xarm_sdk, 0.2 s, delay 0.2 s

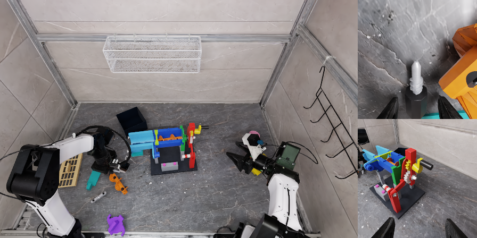R 287 -287 217, 65 72 -25, 74 -67 0, 60. L 299 254 21, -1 0 -100, -97 25 1, 49. Camera -115 -77 873, 65 1 -76, 1 -100 0
right.set_servo_cartesian([287.0, -286.6, 217.1, -179.1, -75.8, 46.8])
right.set_gripper_position(542)
left.set_servo_cartesian([298.5, 253.7, 21.0, 179.5, -0.1, -104.7])
left.set_gripper_position(441)

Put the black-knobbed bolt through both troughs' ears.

right.set_servo_cartesian([286.9, -286.5, 217.3, -178.8, -75.8, 46.6])
right.set_gripper_position(545)
left.set_servo_cartesian([300.1, 252.2, 19.0, 179.9, -0.4, -105.4])
left.set_gripper_position(433)
